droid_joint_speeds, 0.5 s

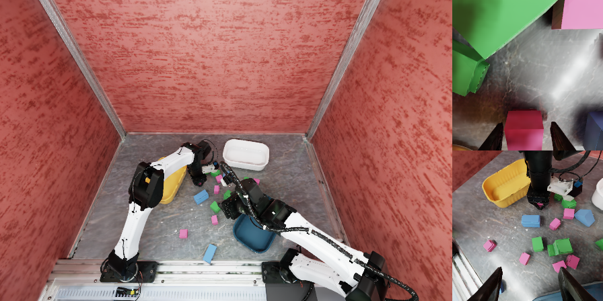R joints 47 59 47 -29 -3 11, 212 -66 204, 48 58 -66, 66 -73 -16, 61. L joints -29 137 113 -66 0 33, 398 77 23, -1 0 -100, -89 -46 1, 49. Camera -114 -64 906, 63 0 -78, 0 -100 0

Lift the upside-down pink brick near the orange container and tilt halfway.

[0.00, 0.00, 0.00, 0.00, 0.00, 0.00, 0.35, 0.00, 0.00, 0.00, 0.01, -0.01, 0.00, 0.91]
